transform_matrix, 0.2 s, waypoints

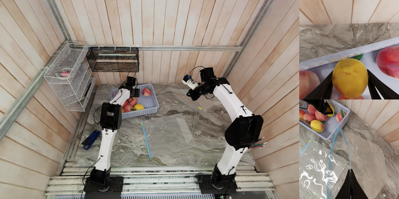R 457 -193 227, 43 37 -82, 70 -72 4, 1. L 627 185 49, 60 -5 -80, -4 -100 3, 71. Camera -117 72 882, 63 -2 -77, -2 -100 1
right matrix: 0.572 0.697 0.433 0.457 0.592 -0.716 0.370 -0.193 0.567 0.045 -0.822 0.227; gripper: 0.001
left matrix: 0.799 -0.041 0.599 0.627 -0.018 -0.999 -0.046 0.185 0.601 0.026 -0.799 0.049; gripper: 0.071

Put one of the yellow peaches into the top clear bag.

right matrix: 0.568 0.708 0.420 0.467 0.570 -0.706 0.420 -0.183 0.594 0.001 -0.805 0.229; gripper: 0.000
left matrix: 0.814 -0.040 0.580 0.625 -0.025 -0.999 -0.035 0.187 0.580 0.014 -0.814 0.042; gripper: 0.067
